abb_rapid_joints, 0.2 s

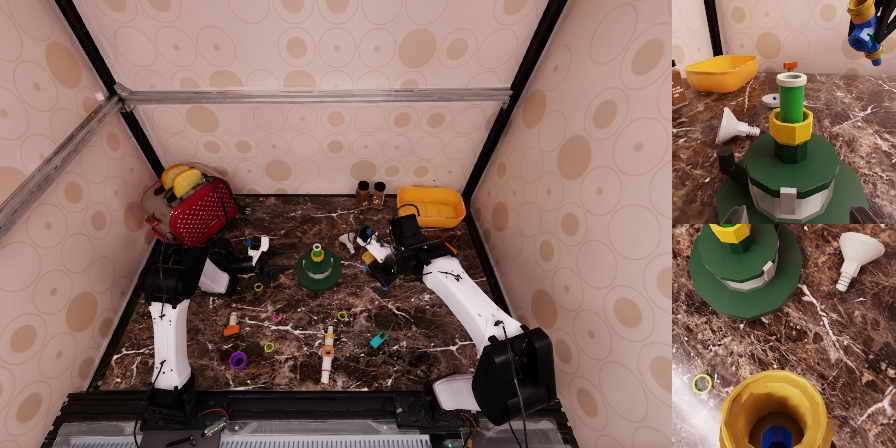R joints 22 78 63 -44 -14 -24, 310 -165 163, 39 39 -83, 70 -71 0, 31. L joints -8 129 51 75 75 2, 387 89 90, 13 -99 0, -99 -13 1, 50. Camera -131 -52 878, 64 -1 -77, -1 -100 1
T_ROB_R: MoveAbsJ [22.3,77.8,62.5,-44.1,-14.2,-24.2], vmax, fine, tool0;
T_ROB_R: g_MoveTo 30.8;
T_ROB_L: MoveAbsJ [-8.3,129.1,51.3,75.2,75.0,2.3], vmax, fine, tool0;
T_ROB_L: g_MoveTo 50.0;

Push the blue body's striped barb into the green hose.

T_ROB_R: MoveAbsJ [26.5,77.3,63.3,-28.7,-14.8,-15.6], vmax, fine, tool0;
T_ROB_R: g_MoveTo 20.5;
T_ROB_L: g_MoveTo 49.9;
